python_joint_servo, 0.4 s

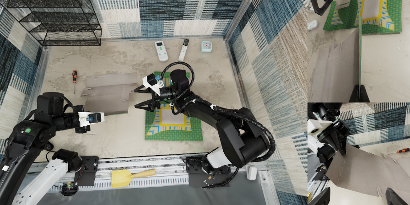R joints 30 93 45 33 -67 -2, 254 15 195, -12 99 -10, 97 10 -22, 75. L joints -13 43 42 -52 34 66, 179 169 180, 35 -65 -68, -93 -13 -36, 2. Camera -11 -49 807, 37 0 -93, 1 -100 1
right.servo_j([0.525, 1.629, 0.779, 0.584, -1.164, -0.042])
right.gripper.move(0.075)
left.servo_j([-0.225, 0.759, 0.741, -0.912, 0.587, 1.158])
left.gripper.move(0.002)

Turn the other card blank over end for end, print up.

right.servo_j([0.529, 1.670, 0.667, 1.022, -1.177, -0.019])
right.gripper.move(0.088)
left.servo_j([-0.145, 0.819, 1.199, -1.325, 0.680, 1.378])
left.gripper.move(0.000)
